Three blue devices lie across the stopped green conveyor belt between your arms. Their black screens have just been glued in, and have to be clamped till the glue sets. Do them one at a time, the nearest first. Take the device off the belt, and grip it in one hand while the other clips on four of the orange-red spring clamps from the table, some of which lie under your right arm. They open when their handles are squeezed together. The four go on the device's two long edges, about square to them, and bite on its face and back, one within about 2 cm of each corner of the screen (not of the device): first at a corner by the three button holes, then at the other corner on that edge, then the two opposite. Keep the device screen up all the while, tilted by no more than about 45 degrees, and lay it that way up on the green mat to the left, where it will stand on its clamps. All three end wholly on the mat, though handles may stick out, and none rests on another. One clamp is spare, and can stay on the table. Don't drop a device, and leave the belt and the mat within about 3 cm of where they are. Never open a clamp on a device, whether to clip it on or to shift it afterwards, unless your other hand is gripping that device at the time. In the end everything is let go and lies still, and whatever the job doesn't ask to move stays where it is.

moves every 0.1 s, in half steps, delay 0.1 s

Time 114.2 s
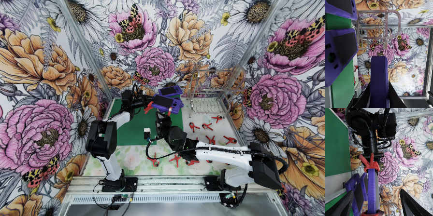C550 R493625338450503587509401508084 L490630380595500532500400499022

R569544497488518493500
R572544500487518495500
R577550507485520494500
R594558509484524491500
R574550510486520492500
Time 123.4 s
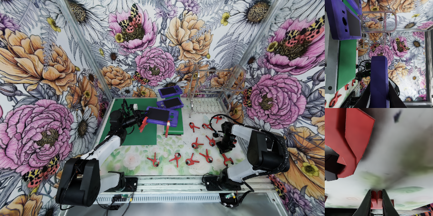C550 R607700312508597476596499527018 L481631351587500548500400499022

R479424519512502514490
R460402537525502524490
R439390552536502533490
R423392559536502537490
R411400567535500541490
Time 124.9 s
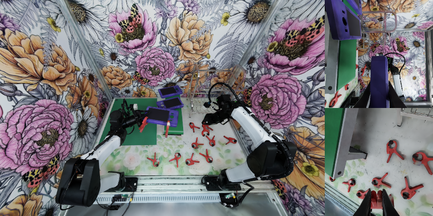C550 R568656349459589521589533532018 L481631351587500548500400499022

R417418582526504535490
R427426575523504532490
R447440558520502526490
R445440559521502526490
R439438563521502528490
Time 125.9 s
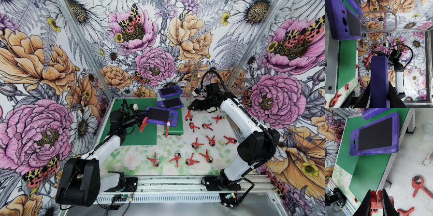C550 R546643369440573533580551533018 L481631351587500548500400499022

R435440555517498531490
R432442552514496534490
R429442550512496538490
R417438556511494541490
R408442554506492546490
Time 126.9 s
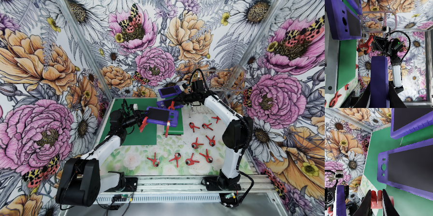C550 R518639385417548528554580525018 L481631351587500548500400499022

R415440531492484555490
R418440524490482554490
R423434517490482554490
R426430510490480554490
R431428503492478551490
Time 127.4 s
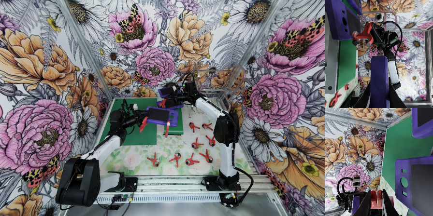C550 R503640390406528518530595509018 L481631351587500548500400499022

R450430500500482541490
R459432494502482536490
R467434490504482532490
R470440489506482531490
R472450488506484527490
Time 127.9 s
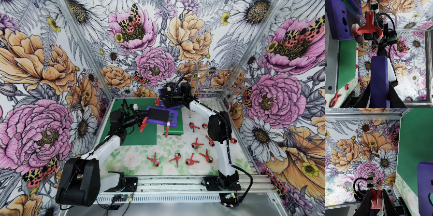C550 R494637390401512509511599497018 L481631351587500548500400499022

R482454490511488520490
R488452486515490515490
R491450485519490512490
R490454483521490511490
R486458481521490511490
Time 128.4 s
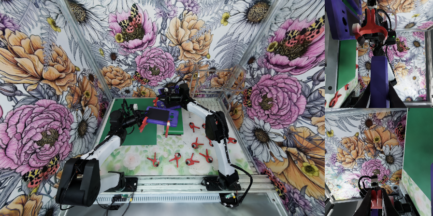C550 R490636388400504502504600492018 L481631351587500548500400499022

R487462484519492510490
R492464488520494509490
R498466495518496508490
R501468498518496508490
R501468498518496508490
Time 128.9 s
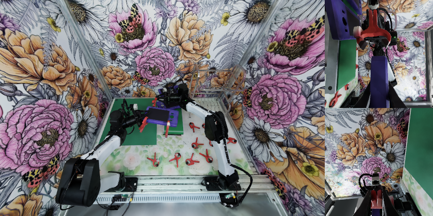C550 R488635386400503499503600492018 L481631351587500548500400499022

R501468498518498508490
R503472499517498507490
R502480501513500505490
R502486501509500504490
R502492501506500502490
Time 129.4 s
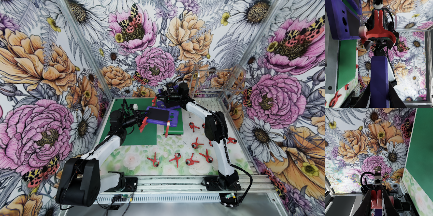C550 R488631386400500498500600498018 L481631351587500548500400499022

hold
hold
hold
R501502503
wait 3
R501504503
hold
hold
R492504492503498499490
R487502484506494501490
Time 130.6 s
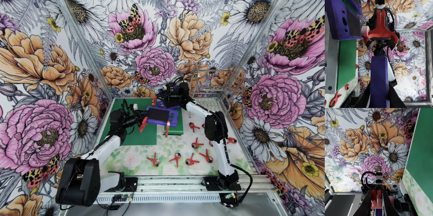C550 R488630386400499497499600501018 L481631351587500548500400499022

R482502475504490500490
R475502466503486499490
R471502460503484499490
R469502456501484498490
R473502460500484500490
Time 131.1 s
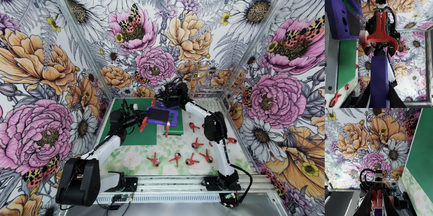C550 R485630382400499492499600504018 L481631351587500548500400499022

R476502464498486499490
R483502473498490499490
R487502479498492499490
R491502485
R494502489
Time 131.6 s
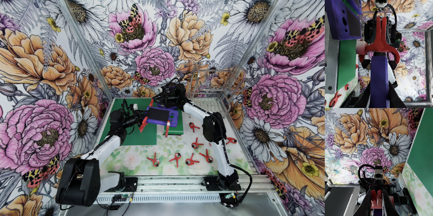C550 R482630378401499486499600504018 L481631351587500548500400499022

R493500491498496499540
R493502491498496499540
R493502491498498499534
R494502493498498499507
R497504497
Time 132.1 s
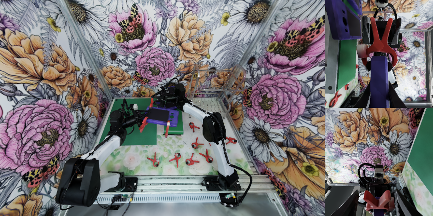C550 R481630376401499484499600504060 L481631351587500548500400500022

hold
R516502520
R530502541
R553504544509508493500
R575506538517518485500
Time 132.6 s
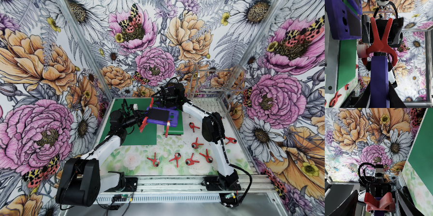C550 R481630377402499482498600505062 L481631351587500548500400500022

R592508519526522479500
R598492494537522474500
R598476470546518474531
R596476458548514473531
R578490464539510475516
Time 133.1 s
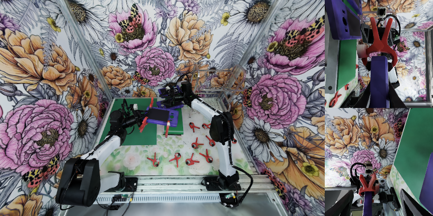C550 R497633381401514495513597518084 L481631351587500548500400500022

R579510466533508473500
R585526469530506471500
R584528466527504472500
R589522468529502473500
R594518468531500472500
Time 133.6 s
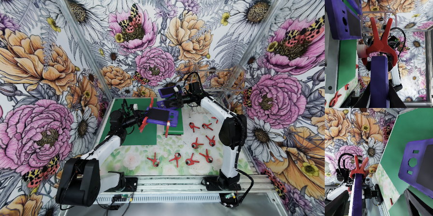C550 R511636376405530503529589535092 L481631351587500548500400500022

R592518467531498472500
R593526470530496471500
R593532470529492473500
R593534470527490472500
R594538468525488472500
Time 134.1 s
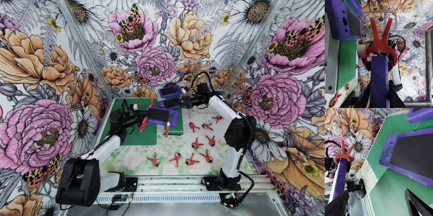C550 R527641374410543508541576551092 L481631351587500548500400500022

R598550468521486470500
R598562468515486469500
R574556468503490477500
R577566467499488478500
R583578463496488474500
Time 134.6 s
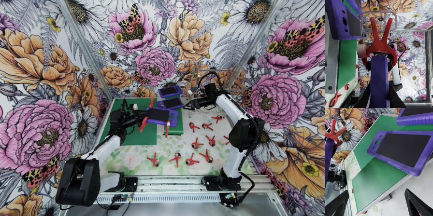C550 R540644373417553514546554570092 L481631351587500548500400500022

R594590462495488472500
R607600458489488469500
R609608453485486470500
R606614445480486470500
R601606447485482470500
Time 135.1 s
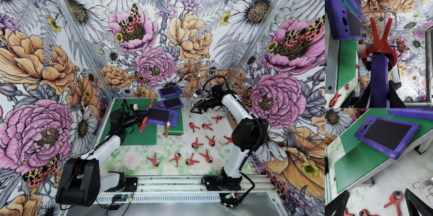C550 R556653373425565515549538579092 L481631351587500548500400500022

R589568455501478472500
R585544462509474473500
R585546464509474473500
R589552464505474474500
R589556464505474474500
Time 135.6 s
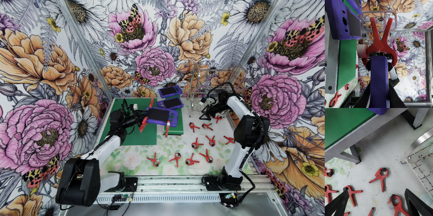C550 R574665370437577511546524586092 L481631351587500548500400500022

R587558465503474473500
R584558466505472474500
R574556468504472476500
R573564472504470476500
R567568476502468475500
